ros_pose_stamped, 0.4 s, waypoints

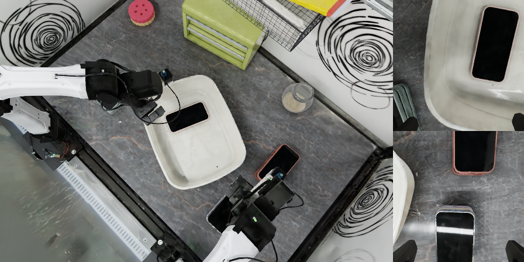R 291 -317 141, 29 1 -96, 1 -100 -1, 93. L 295 98 140, 31 -6 -95, -20 -98 -1, 93. Camera 187 -200 902, 18 17 -97, 68 -73 0
right_pose: {position: {x: 0.2906, y: -0.3174, z: 0.1406}, orientation: {x: -0.989, y: -0.005, z: -0.144, w: 0.007}}
right_gripper: {position: 0.0931}
left_pose: {position: {x: 0.2953, y: 0.0981, z: 0.1397}, orientation: {x: 0.982, y: -0.098, z: 0.159, w: 0.013}}
left_gripper: {position: 0.0934}

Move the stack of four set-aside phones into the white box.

right_pose: {position: {x: 0.1876, y: -0.3080, z: 0.1146}, orientation: {x: -0.993, y: -0.003, z: -0.118, w: 0.004}}
right_gripper: {position: 0.0939}
left_pose: {position: {x: 0.2319, y: 0.1896, z: 0.1474}, orientation: {x: 0.986, y: -0.001, z: 0.166, w: 0.000}}
left_gripper: {position: 0.0936}
